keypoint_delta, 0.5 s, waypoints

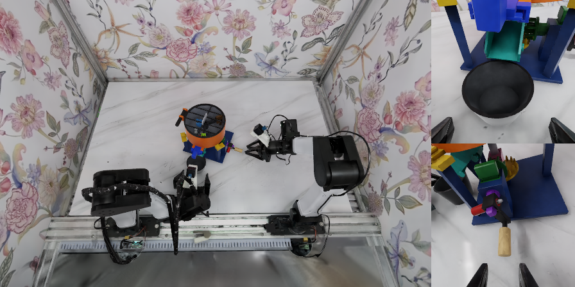R 144 847 458, -86 49 17, 33 26 91, 30. L -80 862 351, 14 33 93, 99 2 -15, 93. Camera 903, 0 87 50, 100 0 0

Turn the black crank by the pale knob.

R500500500501501504499499496 L499492499496484511486488501
